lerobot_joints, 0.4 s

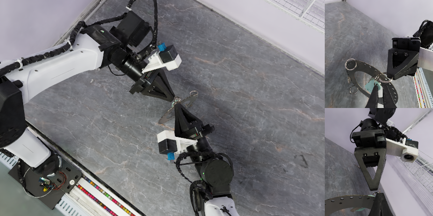R joints 42 112 43 75 -19 -46, 328 69 177, 47 88 10, 56 -38 74, 2. L joints -6 102 72 -41 68 40, 344 112 172, 1 -94 -35, -86 -18 48, 6. Camera 169 7 769, 22 16 -96, 58 -81 0
{"right_j1.pos": 42.1, "right_j2.pos": 111.7, "right_j3.pos": 43.1, "right_j4.pos": 74.6, "right_j5.pos": -19.2, "right_j6.pos": -45.5, "right_grip.pos": 2, "left_j1.pos": -6.2, "left_j2.pos": 102.2, "left_j3.pos": 72.2, "left_j4.pos": -40.9, "left_j5.pos": 68.3, "left_j6.pos": 39.7, "left_grip.pos": 7}

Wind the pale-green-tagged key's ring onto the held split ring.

{"right_j1.pos": 38.9, "right_j2.pos": 113.0, "right_j3.pos": 45.0, "right_j4.pos": 74.3, "right_j5.pos": -28.7, "right_j6.pos": -44.2, "right_grip.pos": 0, "left_j1.pos": -5.3, "left_j2.pos": 103.2, "left_j3.pos": 74.0, "left_j4.pos": -45.2, "left_j5.pos": 69.1, "left_j6.pos": 43.0, "left_grip.pos": 7}
